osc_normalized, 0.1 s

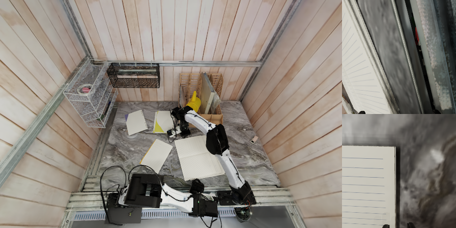R 378 -38 33, -10 -3 -99, 97 22 -10, 17. L 65 -87 26, 68 -25 -69, -64 26 -72, 56. Camera -113 68 884, 63 -2 -77, -2 -100 1

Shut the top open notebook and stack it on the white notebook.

[0.000, 0.000, 0.000, 0.000, 0.000, 0.000, 0.65, 0.000, 0.000, 0.000, 0.000, 0.000, 0.000, -0.22]
